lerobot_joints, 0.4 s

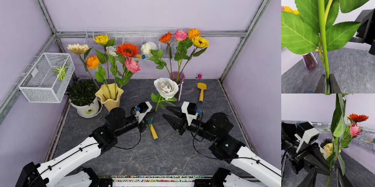R joints 43 49 41 13 -19 -3, 208 -40 356, 47 88 8, 87 -48 7, 37. L joints -44 61 42 14 15 11, 241 8 304, 50 -86 -9, -86 -49 -16, 4. Camera -139 64 889, 64 0 -77, 0 -100 0
{"right_j1.pos": 43.1, "right_j2.pos": 49.2, "right_j3.pos": 40.5, "right_j4.pos": 13.1, "right_j5.pos": -19.0, "right_j6.pos": -3.3, "right_grip.pos": 41, "left_j1.pos": -43.6, "left_j2.pos": 60.7, "left_j3.pos": 42.0, "left_j4.pos": 13.6, "left_j5.pos": 15.2, "left_j6.pos": 11.2, "left_grip.pos": 4}

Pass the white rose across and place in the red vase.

{"right_j1.pos": 43.1, "right_j2.pos": 49.1, "right_j3.pos": 40.3, "right_j4.pos": 13.5, "right_j5.pos": -18.8, "right_j6.pos": -3.7, "right_grip.pos": 40, "left_j1.pos": -43.4, "left_j2.pos": 60.7, "left_j3.pos": 42.8, "left_j4.pos": 14.7, "left_j5.pos": 15.5, "left_j6.pos": 10.8, "left_grip.pos": 0}
